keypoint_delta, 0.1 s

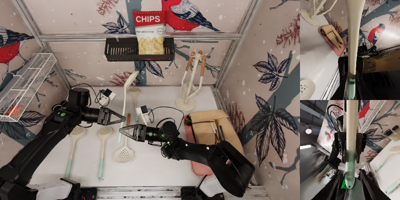R -114 566 306, -97 -23 2, -19 84 50, 46. L -118 543 345, 97 24 -1, 20 -86 -47, 15. Camera 874, 0 77 64, 100 0 0

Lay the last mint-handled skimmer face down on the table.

R522507500500496500499504504 L481496504498514509503488496
